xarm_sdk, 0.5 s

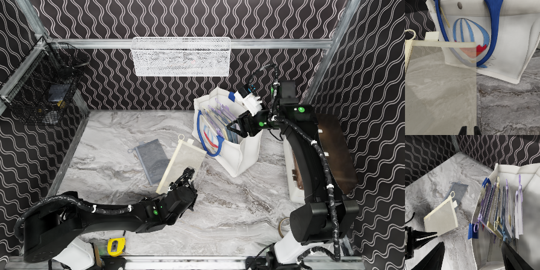R 383 -170 322, 45 66 -60, 74 -65 -17, 69. L 266 -12 114, 83 -32 -45, -41 -91 -11, 10. Camera -129 -55 885, 63 0 -78, 0 -100 0
right.set_servo_cartesian([382.8, -170.5, 321.8, -163.8, -51.6, 35.6])
right.set_gripper_position(629)
left.set_servo_cartesian([266.1, -11.8, 114.0, -166.4, -62.2, -36.2])
left.set_gripper_position(89)

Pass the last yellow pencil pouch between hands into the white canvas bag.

right.set_servo_cartesian([311.9, -155.9, 349.2, -143.5, -48.3, 26.8])
right.set_gripper_position(639)
left.set_servo_cartesian([260.3, -49.7, 188.8, -125.8, -81.9, -85.5])
left.set_gripper_position(0)
